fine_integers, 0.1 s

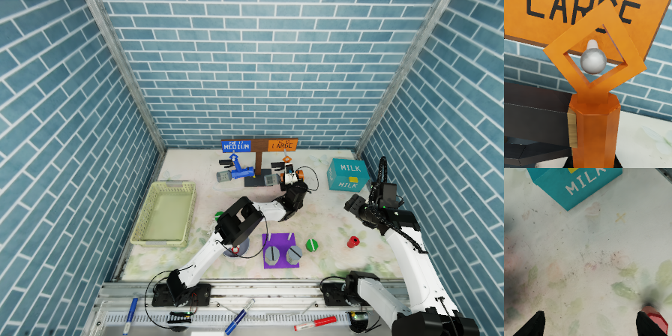R 256 -340 183, 57 -8 -81, -53 -80 -29, 72. L 480 -116 139, 100 3 -4, 4 -97 22, 23. Camera -128 61 883, 64 -1 -77, 0 -100 1
25616,-34030,18300,-27266,9499,-9082,7196,48028,-11637,13907,21609,2829,20752,2289

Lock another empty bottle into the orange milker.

25607,-34027,18279,-27266,9499,-9082,7268,48028,-11639,13427,21682,2792,20749,0
